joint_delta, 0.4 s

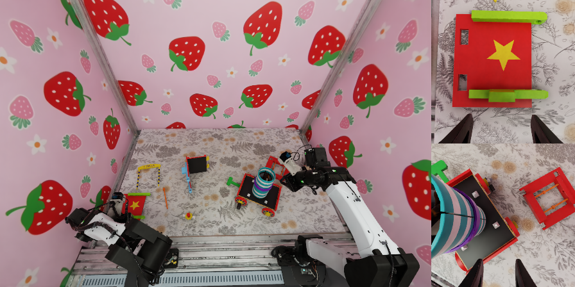R joints 3 63 61 -60 -13 -26, 254 -256 192, 45 26 -86, 51 -86 1, 34. L joints 66 63 34 -49 26 63, 142 449 64, 48 -1 -88, 1 -100 1, 59. Camera -132 66 863, 67 -2 -74, -2 -100 1

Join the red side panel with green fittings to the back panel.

R500500500500500500501 L458525463586490455501
